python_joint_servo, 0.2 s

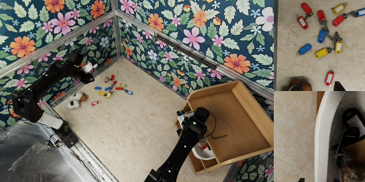R joints 5 113 117 -80 3 -53, 424 -277 210, 24 -3 -97, 82 -53 22, 35. L joints 17 79 74 -56 9 15, 327 381 213, 50 0 -87, 0 -100 0, 35. Camera 60 -259 1010, 41 37 -83, 67 -74 0
right.servo_j([0.088, 1.966, 2.041, -1.389, 0.048, -0.931])
right.gripper.move(0.035)
left.servo_j([0.303, 1.372, 1.284, -0.975, 0.160, 0.264])
left.gripper.move(0.035)

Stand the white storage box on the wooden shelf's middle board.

right.servo_j([0.087, 1.950, 2.047, -1.414, 0.073, -0.929])
right.gripper.move(0.036)
